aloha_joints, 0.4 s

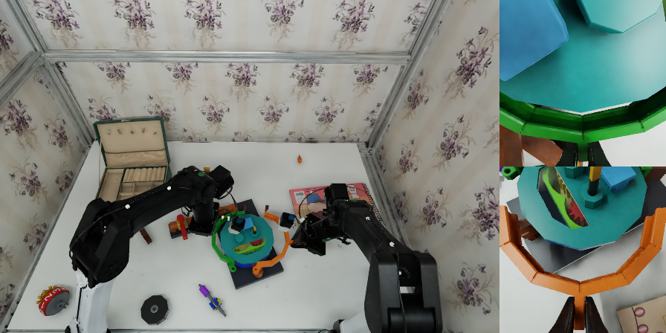R joints -1 88 54 -50 -34 -78, 267 -207 80, 10 56 -82, 99 -17 0, 9. L joints -39 120 98 -69 0 61, 311 53 66, 0 1 -100, -99 17 0, 9. Camera -113 -62 867, 65 -1 -76, 0 -100 2
[-0.683, 2.099, 1.717, -1.198, -0.004, 1.061, 0.10, -0.011, 1.535, 0.934, -0.865, -0.587, -1.359, 0.10]

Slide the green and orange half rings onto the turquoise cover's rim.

[-0.690, 2.108, 1.730, -1.203, 0.002, 1.053, 0.00, -0.011, 1.535, 0.934, -0.865, -0.587, -1.359, 0.00]
